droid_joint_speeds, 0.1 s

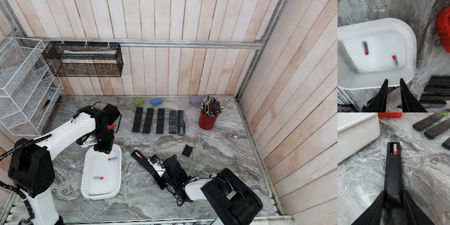R joints 39 93 24 28 -8 -7, 265 -58 20, 49 58 -65, 76 -65 0, 40. L joints -24 110 91 -73 -1 -115, 326 163 103, -2 2 -100, 100 2 -2, 25. Camera -86 -97 879, 64 -1 -77, 2 -100 3

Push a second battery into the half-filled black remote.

[0.00, 0.00, 0.00, 0.00, 0.00, 0.00, 0.71, -0.05, 0.08, -0.29, 0.32, -0.19, 0.08, 0.72]
